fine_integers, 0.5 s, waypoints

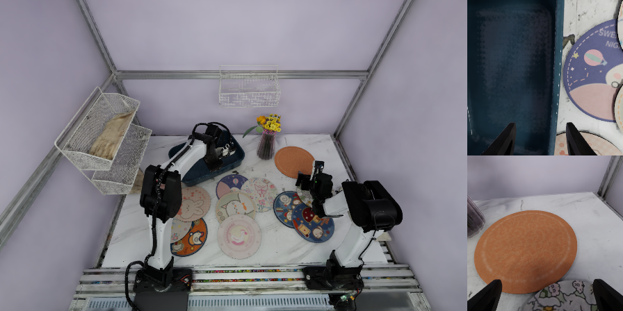R 418 -311 66, 92 -10 -39, -12 -99 -2, 92. L 445 131 116, 30 -12 -95, -86 -47 -21, 47. Camera -131 58 877, 64 -1 -77, -2 -100 0
41787,-31127,6552,25713,-1719,17109,9240,44543,13080,11601,-26045,15837,-4979,4719

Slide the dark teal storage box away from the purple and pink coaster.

41789,-31127,6556,25712,-1720,17110,9240,44408,12781,8829,-26058,16042,-4888,4612
